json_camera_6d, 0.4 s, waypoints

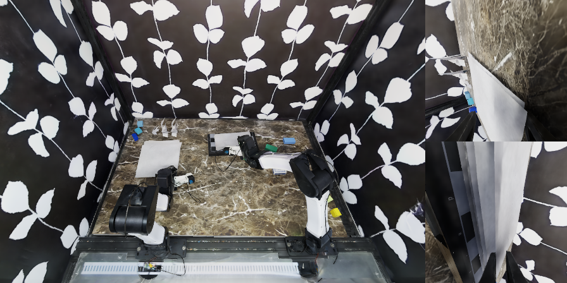R 171 18 1033, 0 -30 95, -6 -95 -30, 12. L -203 154 952, -4 -35 93, -1 93 35, 54. Camera 885, 2 -62 -79
{"right": {"position": [0.171, 0.018, 1.033], "rotation": [-0.998, 0.056, 0.021, -0.060, -0.951, -0.302], "gripper": 0.012}, "left": {"position": [-0.203, 0.154, 0.952], "rotation": [0.999, -0.009, 0.042, -0.007, 0.935, 0.355], "gripper": 0.054}}

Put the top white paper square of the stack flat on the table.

{"right": {"position": [0.169, 0.011, 1.024], "rotation": [-0.999, 0.033, 0.006, -0.033, -0.944, -0.328], "gripper": 0.012}, "left": {"position": [-0.204, 0.154, 0.951], "rotation": [0.999, -0.012, 0.046, -0.005, 0.935, 0.355], "gripper": 0.034}}
